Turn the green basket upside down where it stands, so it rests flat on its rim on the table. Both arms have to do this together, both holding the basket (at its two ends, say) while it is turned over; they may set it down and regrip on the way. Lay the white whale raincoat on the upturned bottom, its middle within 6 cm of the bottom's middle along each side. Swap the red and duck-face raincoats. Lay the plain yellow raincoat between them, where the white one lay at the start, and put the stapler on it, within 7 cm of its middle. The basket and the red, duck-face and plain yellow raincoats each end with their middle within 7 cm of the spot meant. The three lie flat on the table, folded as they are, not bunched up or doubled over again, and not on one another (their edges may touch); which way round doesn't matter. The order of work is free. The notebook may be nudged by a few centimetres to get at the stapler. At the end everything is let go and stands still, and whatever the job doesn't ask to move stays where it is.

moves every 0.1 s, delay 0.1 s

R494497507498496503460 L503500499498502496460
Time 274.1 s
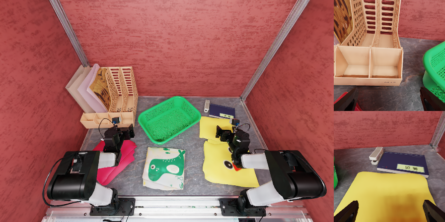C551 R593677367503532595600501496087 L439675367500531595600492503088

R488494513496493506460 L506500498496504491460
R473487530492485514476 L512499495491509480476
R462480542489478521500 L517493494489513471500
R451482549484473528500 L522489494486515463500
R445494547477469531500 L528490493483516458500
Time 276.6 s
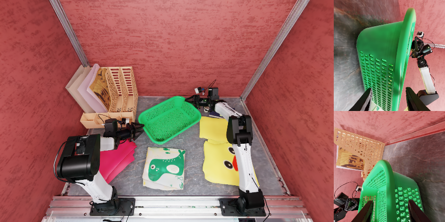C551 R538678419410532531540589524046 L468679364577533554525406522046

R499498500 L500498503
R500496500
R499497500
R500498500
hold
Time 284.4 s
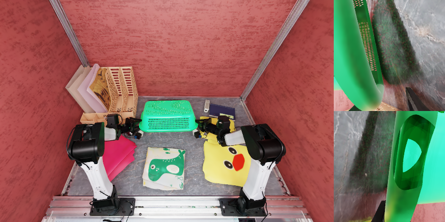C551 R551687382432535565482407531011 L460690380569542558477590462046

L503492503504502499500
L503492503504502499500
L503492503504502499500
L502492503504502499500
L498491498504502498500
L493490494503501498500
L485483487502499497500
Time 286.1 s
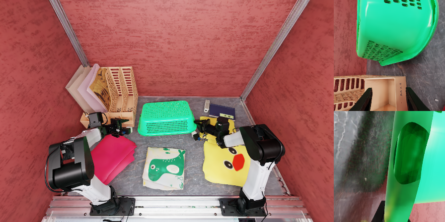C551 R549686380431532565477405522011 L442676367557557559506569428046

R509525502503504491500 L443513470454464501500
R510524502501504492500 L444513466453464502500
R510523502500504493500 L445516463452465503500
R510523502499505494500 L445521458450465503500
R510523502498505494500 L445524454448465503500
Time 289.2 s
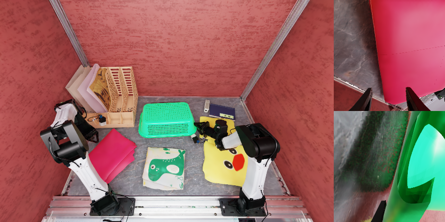C551 R550692380435535567470407519011 L400682344521596483578472444046

hold
hold
hold
hold
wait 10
R500499500501500500537 L500505499
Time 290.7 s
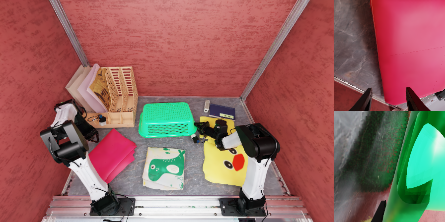C551 R550692380435535567470407519011 L400682344522596483578473444046

R500499500501500500537 L500511499
R499493502503500500523 L500521498
R500492501504500500500 L502529495
R504490497503500500500 L502530495
R509488492503500500500 L500526497
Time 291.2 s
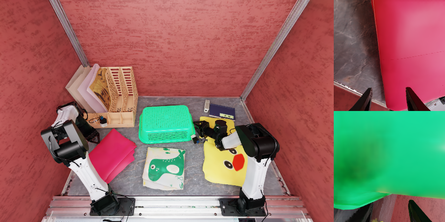C551 R550694379435537567470407522047 L400687344521596483578473444046

R516480484 L499518499
R522471477 L500512499
R517461475498501504500 L501508497
R507453476495501508500 L502506496
R493459475486505516500 L503506495
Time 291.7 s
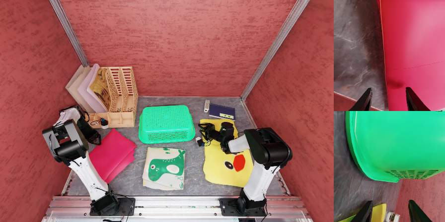C551 R558688371438541568472409529047 L399692345521597485578474443046

R486470472477508522500 L503505494
R482485468469512525500 L503505494
R480491467465515527500 L503505494
R481490467464519527500 L503504495
R482489469464521527500 L503504495
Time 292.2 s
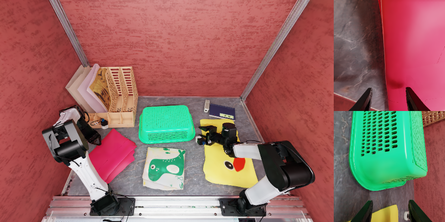C551 R553684360436547561498420560047 L399692345521597485579474444046

R482488470464524526500 L503504495
R483488470464525525500 L503504495
R483489469464527524500 L503503495
R484490469464529524500 L503503495
R484491468464531523500 L503503495
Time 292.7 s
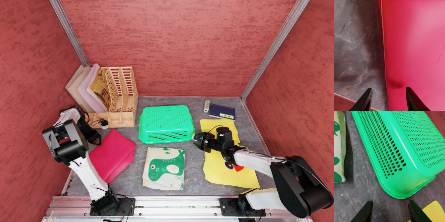C551 R545683346438558553536461585047 L399692345521597485579474444046

R484492468465533523500 L503503495
R484491468466535522500 L503503495
R484491469467536521500 L503503495
R484490470468538521500 L503503495
R484490470469540521500 L503503495
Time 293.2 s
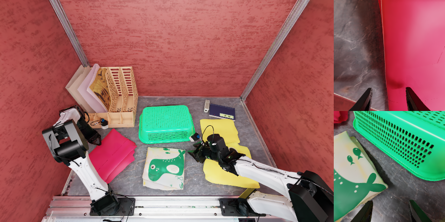C551 R537684331443568546569510571047 L399692345521597485579474444046

R482487471471543521500 L503503495
R481485472473544521500 L503503495
R480482475476545521500 L503503495
R480479478479545521500 L503503495
R483477487485539519500 L503503495
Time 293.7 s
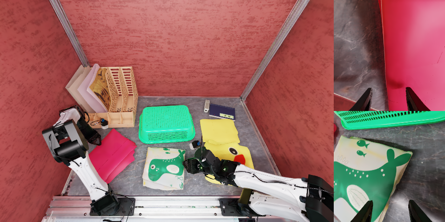C551 R530686313452578540588542524047 L399692345521597485579474444046

R486478494490533517500 L503503495
R491480503496523514500 L503503495
R492481507500515511500 L503503495
R492481509503508508500 L503503495
R490481508504504507500 L503503495
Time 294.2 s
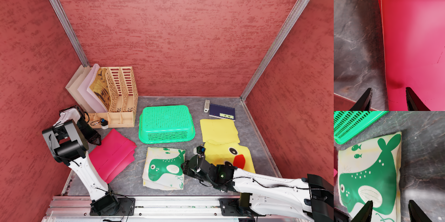C551 R529686309458580543585551488047 L399692345521597485579474444046

R489480508505502507500 L503503495
R488480507505500507500 L503503495
R489482507505500506500 L503503495
R491485505504499506500 L503503495
R493489504504499504500 L503503495
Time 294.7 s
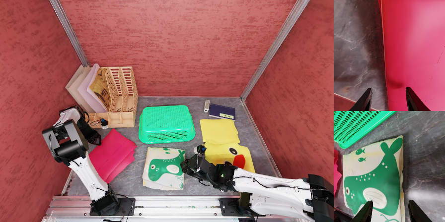C551 R528683310457578545584553487047 L399692345521597485579474444046

R496493502502499503500 L503503495
R498497501 L503503495
L503503495
L503503495
L503503495
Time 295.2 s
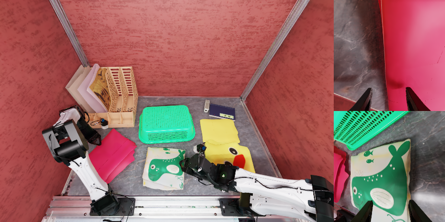C551 R526681311454576547582556489047 L399692345521597485579474444046

L503503495
L503503495498500499460
L503503495498500499460
L499503498499500501473
L494505501500501504492
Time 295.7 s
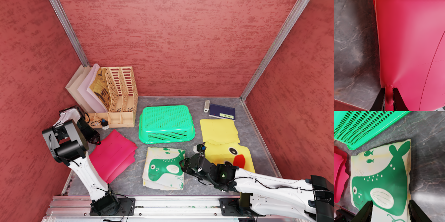C551 R526681311454576547582556489047 L402692343525595483578470445009

L494505501500501504492
L494504501501501504492
L494499500501501504492
L494494499501500504492
L491489489502494506492
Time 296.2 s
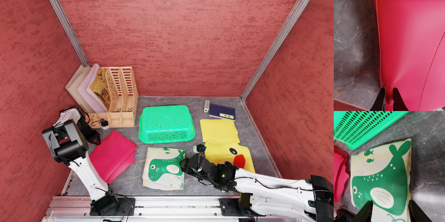C551 R526681310454576546582556489047 L402692343525595483578470446009

L487484480502487507492
L483483461503476510492
L479482449503467513492
L480484447504464516492
L480487453505465517492
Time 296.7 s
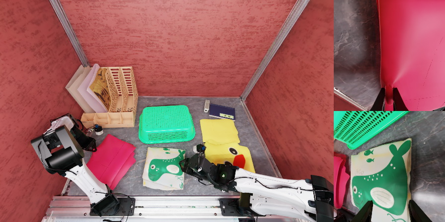C551 R526681310454576546582556489047 L399691330524597489591474467009

L482493468504472516492
L484496478503479513492
L486495491502487511492
L488493498502493509492
L489491501502496508492
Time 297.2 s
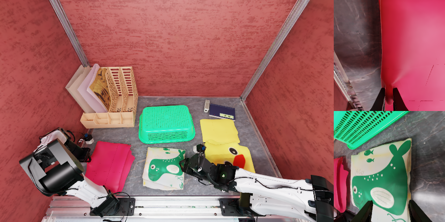C551 R526681310454576546582556489047 L397691317516599497599484495009

L489490502502497507492
L490490502502498507492
L490490502502498507492
L491491502502499506492
L492494502501499505492
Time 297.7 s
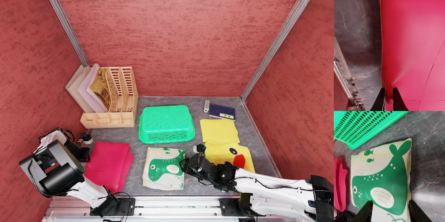C551 R526681310454576546582556489047 L395689317512599498599488497009

L495497502
L497499502
L498499502
L499499502
L500499502
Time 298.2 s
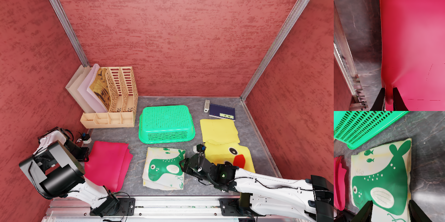C551 R526681310454576546582556489047 L394689317509600498600491498009

L500499502
L499499502
L500499502
L500499501
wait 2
L501500500500501499539
L501500500500501499539
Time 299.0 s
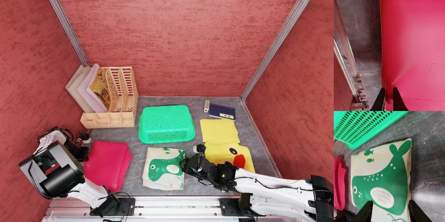C551 R526681310454576546582556489047 L394688317509600498600491498018

L501496500500501499529
L502492499
L507480498501500499500
L512470497
L534471495505499498500
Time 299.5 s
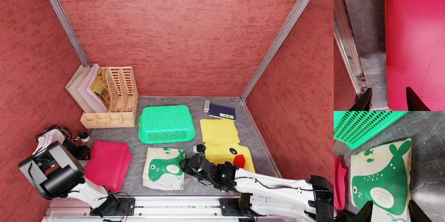C551 R526681310454576546582556489047 L393684318507600500600493498047

L553477495509498497500
L579491495512498494500
L592502495514497490500
L594509498515495486500
L592509501516494483500
